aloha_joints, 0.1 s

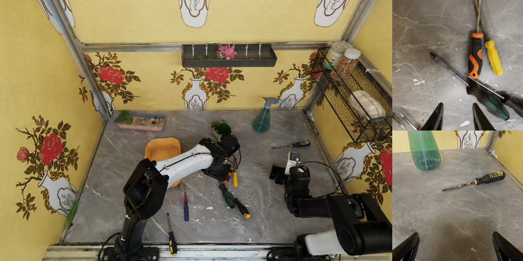R joints 4 83 12 44 12 7, 339 -322 63, 88 -17 -43, -19 -98 1, 92. L joints -49 116 94 -57 -3 -23, 292 -20 87, 18 -12 -98, -44 -90 3, 37. Camera -124 54 882, 64 1 -77, 0 -100 -2
[-0.862, 2.024, 1.649, -0.987, -0.053, -0.408, 0.40, 0.066, 1.441, 0.211, 0.769, 0.216, 0.114, 1.00]

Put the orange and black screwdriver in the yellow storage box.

[-0.896, 2.090, 1.712, -0.970, -0.097, -0.413, 0.40, 0.066, 1.441, 0.211, 0.769, 0.216, 0.114, 1.00]
